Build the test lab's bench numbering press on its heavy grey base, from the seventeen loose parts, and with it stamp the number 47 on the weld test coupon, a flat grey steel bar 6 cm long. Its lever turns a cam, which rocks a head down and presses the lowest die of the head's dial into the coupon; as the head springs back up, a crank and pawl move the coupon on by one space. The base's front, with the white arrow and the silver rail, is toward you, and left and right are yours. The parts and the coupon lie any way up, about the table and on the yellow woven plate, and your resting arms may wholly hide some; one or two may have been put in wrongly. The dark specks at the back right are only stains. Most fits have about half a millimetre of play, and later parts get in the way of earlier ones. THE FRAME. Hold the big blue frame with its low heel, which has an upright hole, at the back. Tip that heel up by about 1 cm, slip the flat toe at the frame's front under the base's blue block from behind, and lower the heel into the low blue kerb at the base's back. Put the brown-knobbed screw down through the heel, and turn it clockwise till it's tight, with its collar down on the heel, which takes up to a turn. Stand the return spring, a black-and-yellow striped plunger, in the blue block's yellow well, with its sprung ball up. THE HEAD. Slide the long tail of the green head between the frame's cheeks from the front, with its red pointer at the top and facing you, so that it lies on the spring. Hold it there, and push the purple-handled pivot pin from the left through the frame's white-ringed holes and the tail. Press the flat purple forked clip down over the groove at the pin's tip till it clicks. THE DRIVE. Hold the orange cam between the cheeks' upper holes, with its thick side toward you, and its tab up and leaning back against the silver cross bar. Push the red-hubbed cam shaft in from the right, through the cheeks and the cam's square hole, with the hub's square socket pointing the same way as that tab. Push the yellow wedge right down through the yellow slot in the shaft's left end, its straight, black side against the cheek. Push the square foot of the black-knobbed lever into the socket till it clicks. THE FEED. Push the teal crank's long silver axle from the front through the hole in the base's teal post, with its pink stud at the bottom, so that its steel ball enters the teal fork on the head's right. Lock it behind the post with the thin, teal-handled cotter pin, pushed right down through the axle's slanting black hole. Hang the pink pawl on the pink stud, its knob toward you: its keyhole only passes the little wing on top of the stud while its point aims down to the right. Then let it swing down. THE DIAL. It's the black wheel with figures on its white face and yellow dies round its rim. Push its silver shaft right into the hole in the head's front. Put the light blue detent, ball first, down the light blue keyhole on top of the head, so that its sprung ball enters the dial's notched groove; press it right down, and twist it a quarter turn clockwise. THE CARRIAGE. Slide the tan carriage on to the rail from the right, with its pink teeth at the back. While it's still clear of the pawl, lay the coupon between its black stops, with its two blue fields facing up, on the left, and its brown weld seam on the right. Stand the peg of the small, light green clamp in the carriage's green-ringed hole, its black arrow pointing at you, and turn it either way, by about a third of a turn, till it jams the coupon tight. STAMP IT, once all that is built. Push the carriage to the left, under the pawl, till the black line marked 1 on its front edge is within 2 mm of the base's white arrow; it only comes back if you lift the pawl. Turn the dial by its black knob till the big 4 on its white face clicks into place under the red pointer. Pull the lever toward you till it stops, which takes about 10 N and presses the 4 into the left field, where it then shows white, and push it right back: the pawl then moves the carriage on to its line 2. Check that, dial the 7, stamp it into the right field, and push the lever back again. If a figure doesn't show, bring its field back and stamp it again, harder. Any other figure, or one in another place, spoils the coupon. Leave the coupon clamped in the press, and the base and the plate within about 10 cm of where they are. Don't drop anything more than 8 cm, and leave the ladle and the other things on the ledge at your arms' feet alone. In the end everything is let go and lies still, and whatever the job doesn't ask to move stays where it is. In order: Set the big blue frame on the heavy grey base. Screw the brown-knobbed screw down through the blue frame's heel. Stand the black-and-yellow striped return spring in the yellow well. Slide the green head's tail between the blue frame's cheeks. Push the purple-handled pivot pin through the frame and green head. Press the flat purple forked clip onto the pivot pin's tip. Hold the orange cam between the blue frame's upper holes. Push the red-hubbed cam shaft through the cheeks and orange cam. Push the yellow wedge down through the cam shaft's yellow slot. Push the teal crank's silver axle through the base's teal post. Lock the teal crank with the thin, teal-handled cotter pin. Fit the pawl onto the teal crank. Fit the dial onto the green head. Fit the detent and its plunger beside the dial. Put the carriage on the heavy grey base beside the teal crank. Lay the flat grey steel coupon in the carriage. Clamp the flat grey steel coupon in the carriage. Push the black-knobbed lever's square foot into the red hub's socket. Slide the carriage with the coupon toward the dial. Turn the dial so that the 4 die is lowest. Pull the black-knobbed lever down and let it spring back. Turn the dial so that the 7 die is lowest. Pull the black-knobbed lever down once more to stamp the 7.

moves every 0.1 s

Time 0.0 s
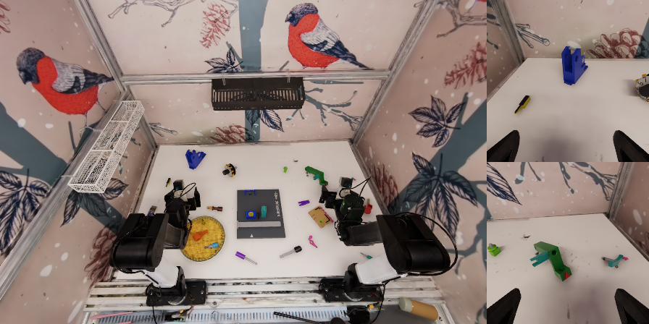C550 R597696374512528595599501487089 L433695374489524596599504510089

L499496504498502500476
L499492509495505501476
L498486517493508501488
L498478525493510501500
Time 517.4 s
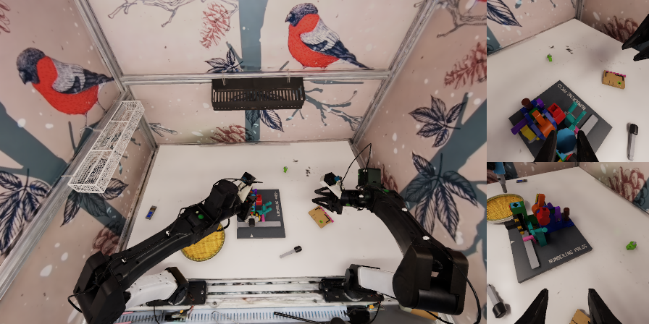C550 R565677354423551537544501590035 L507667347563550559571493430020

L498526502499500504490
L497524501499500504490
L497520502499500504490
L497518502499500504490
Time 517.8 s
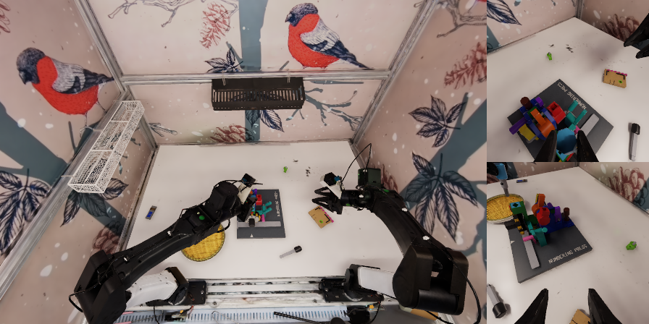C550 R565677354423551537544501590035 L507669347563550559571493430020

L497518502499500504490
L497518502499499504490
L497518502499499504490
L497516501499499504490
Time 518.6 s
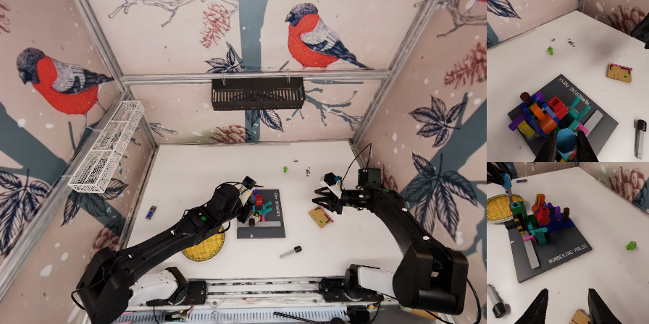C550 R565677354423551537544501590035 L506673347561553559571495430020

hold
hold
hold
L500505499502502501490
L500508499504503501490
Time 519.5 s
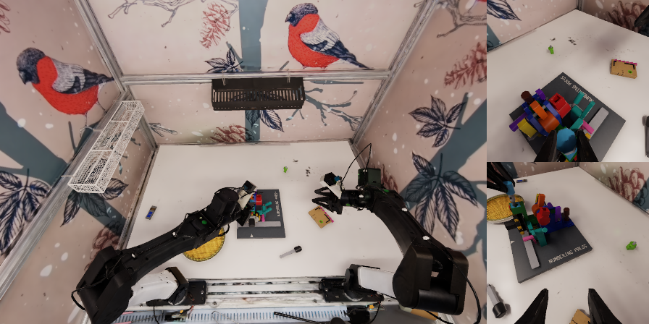C550 R565677354423551537544501590035 L505677347561551560570500428020

L501505499505504501490
L501504499506504501490
L502501499504503500490
L502498500503502499490
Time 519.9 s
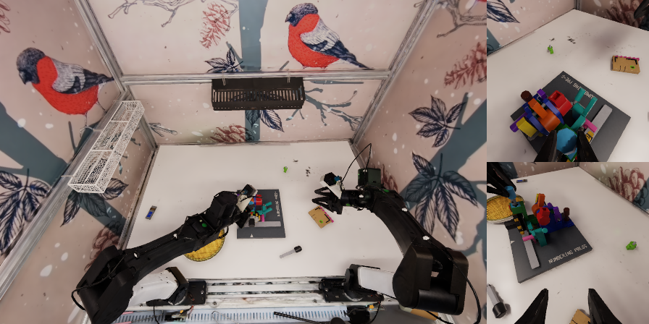C550 R565677354423551537544501590035 L505680347562550561568505427020

L502496500
L502497500
L502497500
L502498500
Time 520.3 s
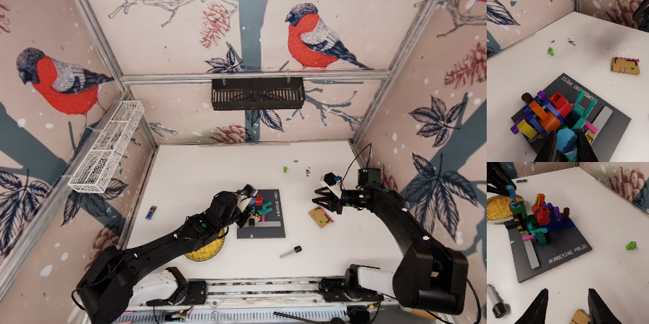C550 R565677354423551537544501590035 L505679347562549561568506427020

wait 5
L501500499
L501501498
hold
hold
hold
hold
L501502499499501500507
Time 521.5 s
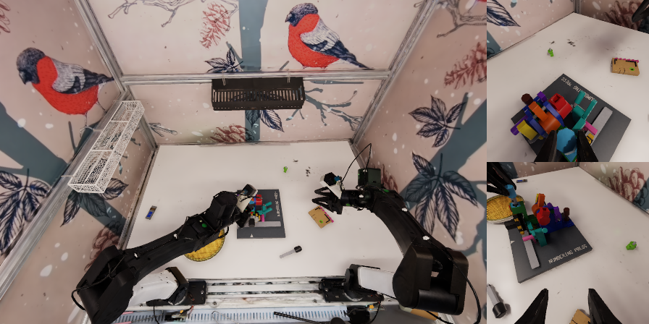C550 R565677354423551537544501590035 L505679347563548561567506426020

L500503499
L501506499499501501500
L500508499498501502500
L500509500498500502500
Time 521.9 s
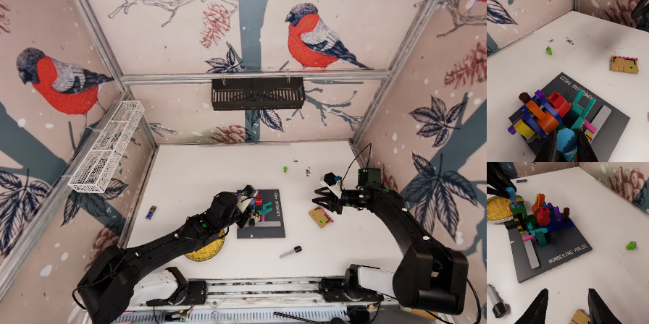C550 R565677354423551537544501590035 L506680347563549560567505426020

L500509499
L500510499
L500511499
L500511499
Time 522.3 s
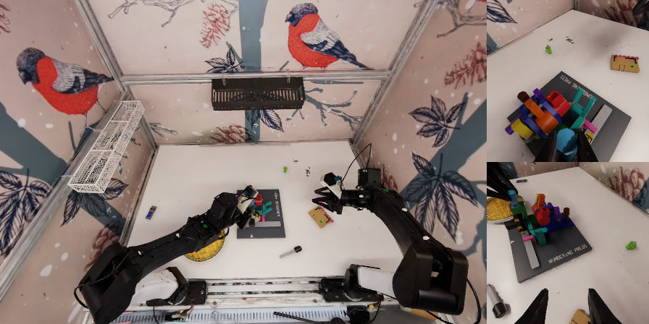C550 R565677354423551537544501590035 L506682347563549560567505426020

L498514499
L498514499498500502500
L497514499497499503500
L500500500500500500500
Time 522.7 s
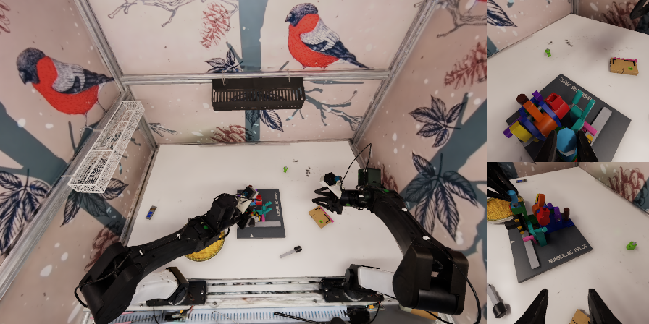C550 R565677354423551537544501590035 L506682347564547561567505425020

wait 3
L498501500
L496501499500499502500
L497503499
L497505499
L497505499
L497505499
L496505499
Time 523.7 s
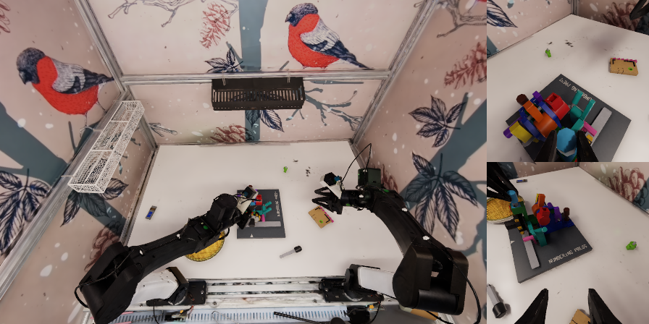C550 R565677354423551537544501590035 L506682347565546561566505425019

L496505499
L496505499
L497505499
L497505499
L497505499
L497505499
L497505500
L497505500
L497505500
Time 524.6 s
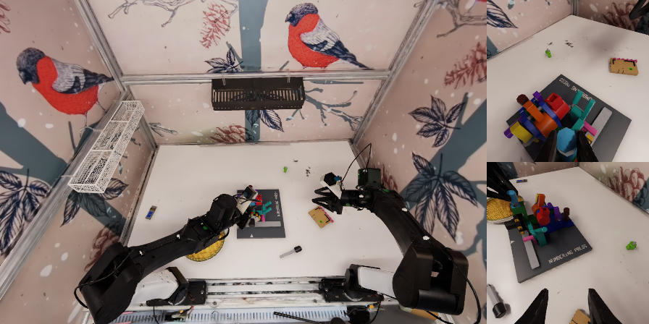C550 R565677354423551537544501590035 L506682347565546561566505425019

L497505499
L498505499
L498505499
L498504500
L498504499
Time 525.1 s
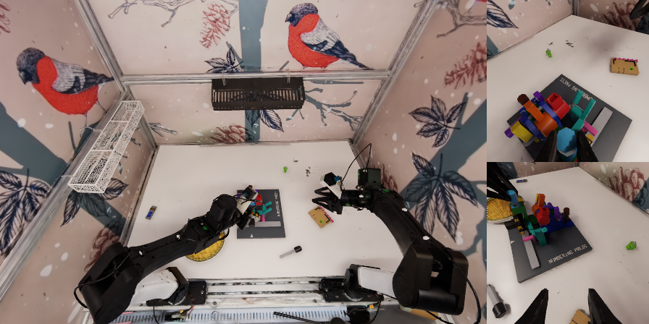C550 R565677354423551537544501590035 L506682347564546561567506426019

L499504499
L499504498
L499504499
L499504499
L499504499
L500497500
L500490501500500500500
L500490501
L501491500
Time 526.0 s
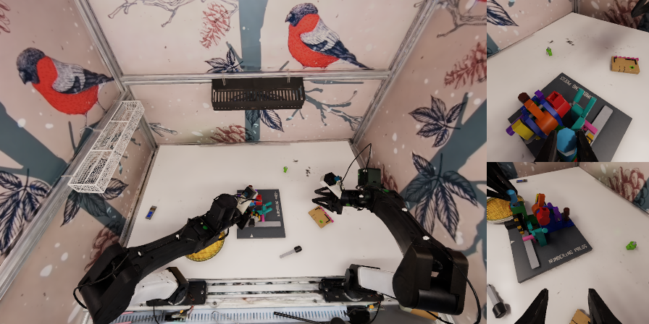C550 R565677354423551537544501590035 L506682347563547561567506426019

L502491501
L502491501
L502491501
L502491501
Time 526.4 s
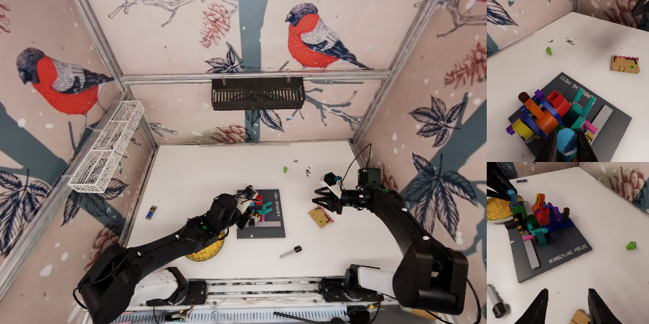C550 R565677354423551537544501590035 L506682347563548561567506426019

L502491501
L502491501
L502491502
L503491502502500498500
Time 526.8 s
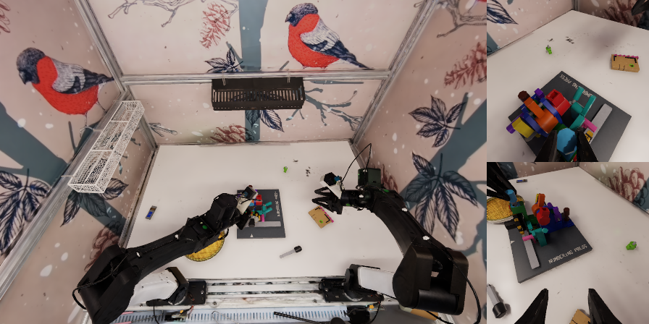C550 R565677354423551537544501590035 L505682346563549560567506426019

L503492502502500498500
L503492502502500498500
L503492502502500497500
L503492502502500497500
L503492502502500497500
L503492502502500497500
L502492502502500497500
L502492503502500498500
L502492502502500498500
L503493502502500498500
L503493502502500498500
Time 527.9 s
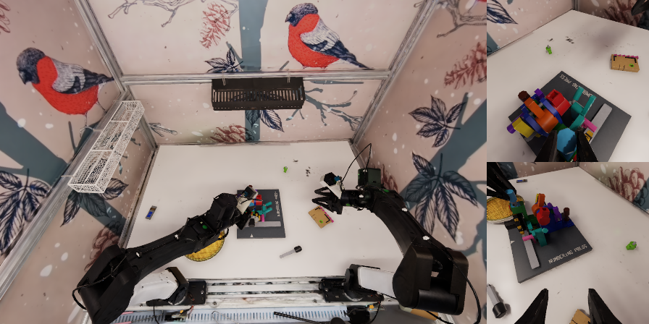C550 R565677354423551537544501590035 L505681346563549560567506426019

L502493502
L501495502
L501497502
L502499501
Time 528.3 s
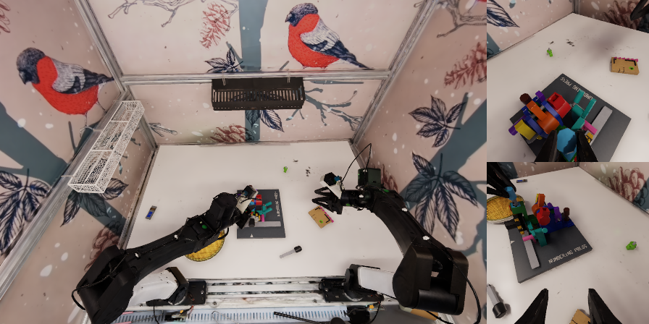C550 R565677354423551537544501590035 L506680347563547561567506426019

hold
L500502500
L498504500
L499507500499500500500
L499511499498500501500
L499511499
L499514499
L499517499
L499517499
L498520498
L497523498498500502500
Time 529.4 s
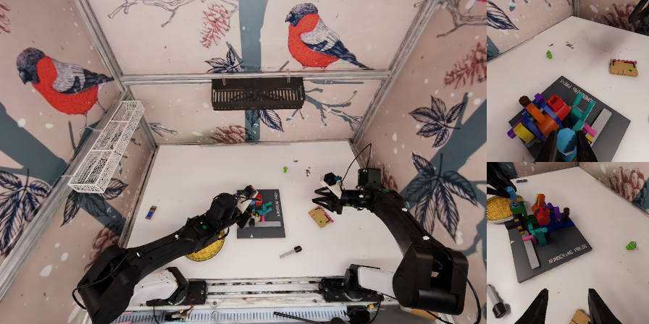C550 R565677354423551537544501590035 L506680347564546561567506426019

L497523498497500503500
L496523497497500504500
L496522497496499504500
L495522497496499504500
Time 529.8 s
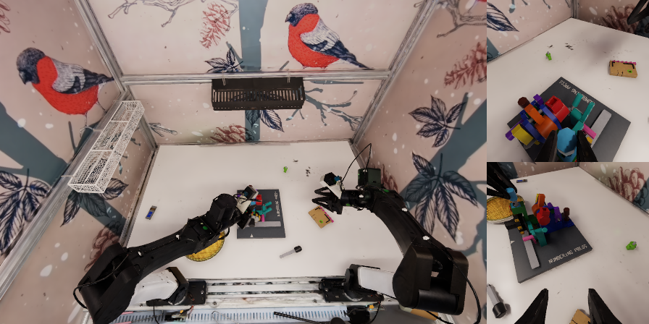C550 R565677354423551537544501590035 L507680347565545561566506425019

L495522497496499504500
L495522498496499504500
L495522497496499505500
L494521497495499505500
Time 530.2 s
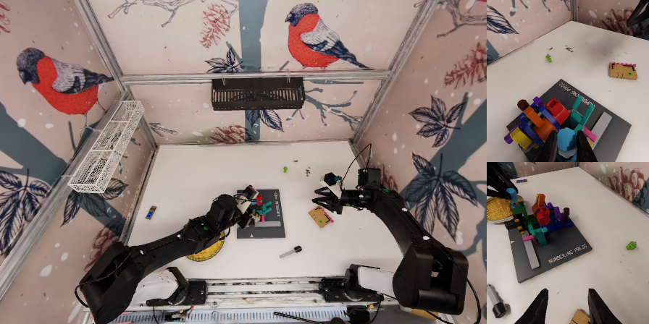C550 R565677354423551537544501590035 L507680347566543562566506425019

L500500500500500500500
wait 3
L500498500
L500497500
L500497500
L500497500
L500497500
L500497500
L500497500
L500497500
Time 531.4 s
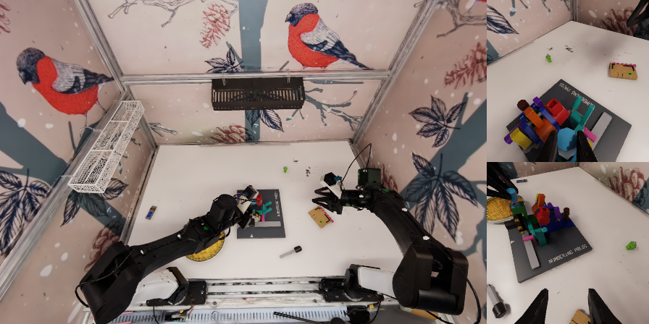C550 R565677354423551537544501590035 L507680347566543562566506425019

L500497500
L500497500
L500497500
L500497500
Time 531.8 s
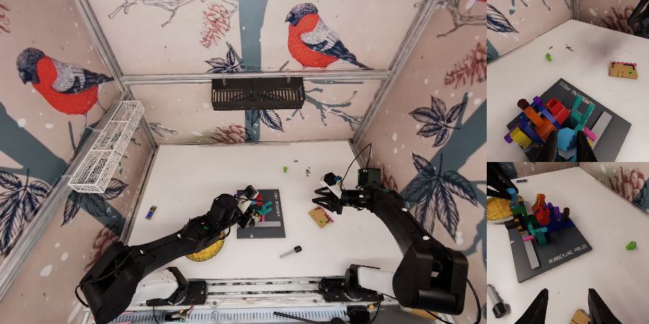C550 R565677354423551537544501590035 L507680347565544562566506425019

L500497500
L500497500
L500497500
L501496501
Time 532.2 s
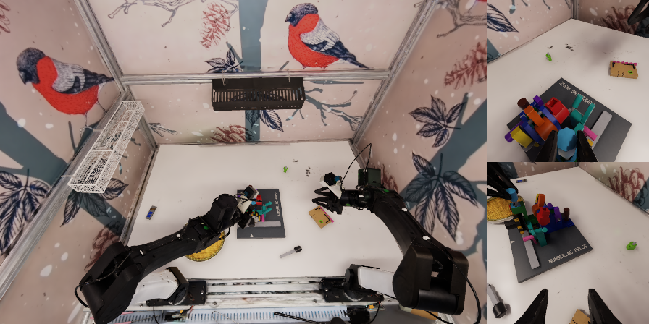C550 R565677354423551537544501590035 L507680347565544562566506426019

L501497501
L501497501
L501497500
L501497500
L501497500
L501497501
L501497501
L501497500
L501497500
L501497501
L501497501
L501498501
L498497500500500501500
L496496500499499502500
L496497500
L496500500
L496504499498499503500
